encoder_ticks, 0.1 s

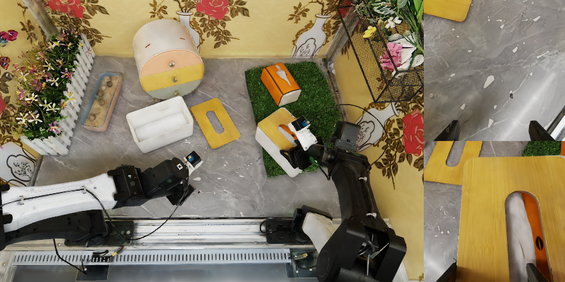R joints -20 59 32 -34 -36 -44, 250 -293 115, 56 41 -72, 57 -82 -3, 65. L joints -67 68 37 -25 -9 -14, 141 45 100, 36 -43 -83, -77 -64 0, 64. Camera -103 -20 846, 46 -2 -89, -1 -100 2
1823,2720,2410,1657,1643,1545,65,1280,2826,2465,1761,1945,1889,64

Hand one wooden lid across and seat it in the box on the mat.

1824,2714,2416,1634,1618,1541,64,1280,2826,2465,1761,1945,1889,64
